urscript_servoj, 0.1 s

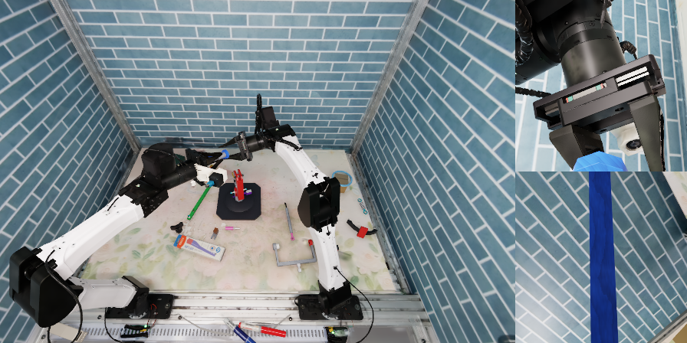R joints 24 129 132 -49 -67 82, 420 48 300, -12 95 -28, -55 -30 -78, 37. L joints -28 73 62 0 19 80, 348 54 346, 66 -73 -18, -29 -3 -96, 17. Camera -151 -63 861, 65 -1 -76, 0 -100 1
servoj([0.4124, 2.2497, 2.2995, -0.8470, -1.1682, 1.4310]) # right
rq_move(152) # right
servoj([-0.4903, 1.2787, 1.0898, 0.0015, 0.3375, 1.4000]) # left
rq_move(209) # left

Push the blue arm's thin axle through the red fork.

servoj([0.4234, 2.2662, 2.3170, -0.8212, -1.1415, 1.4466]) # right
rq_move(150) # right
rq_move(250) # left
